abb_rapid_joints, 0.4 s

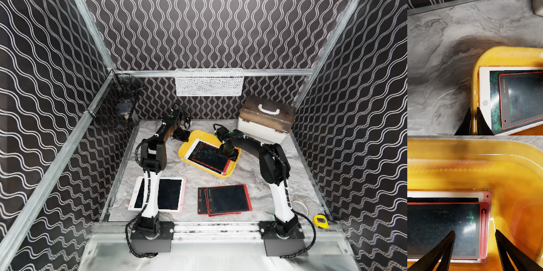R joints 32 126 101 -58 7 58, 389 -83 44, 15 -5 -99, -44 -90 -2, 70. L joints -10 137 120 -59 17 14, 506 173 67, 18 -31 -93, -46 -86 20, 9. Camera -133 59 897, 63 0 -77, 0 -100 -1
T_ROB_R: MoveAbsJ [32.3,126.0,100.6,-58.2,7.5,58.3], vmax, fine, tool0;
T_ROB_R: g_MoveTo 69.9;
T_ROB_L: MoveAbsJ [-9.9,136.5,119.8,-59.0,16.7,14.5], vmax, fine, tool0;
T_ROB_L: g_MoveTo 8.7;

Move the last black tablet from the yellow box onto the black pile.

T_ROB_R: MoveAbsJ [32.4,126.8,100.3,-57.0,7.2,58.6], vmax, fine, tool0;
T_ROB_R: g_MoveTo 70.1;
T_ROB_L: g_MoveTo 0.0;
